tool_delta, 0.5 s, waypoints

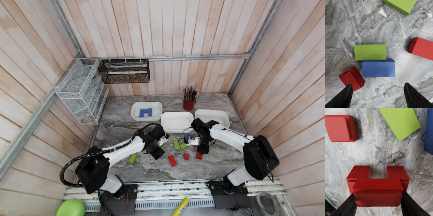R 228 836 342, 2 100 -2, 22 2 98, 63. L -54 824 326, 19 97 16, 64 0 -77, 76. Camera 897, -2 78 63, 100 2 0

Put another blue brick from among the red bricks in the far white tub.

R500500500502498500514 L501499526501500498501
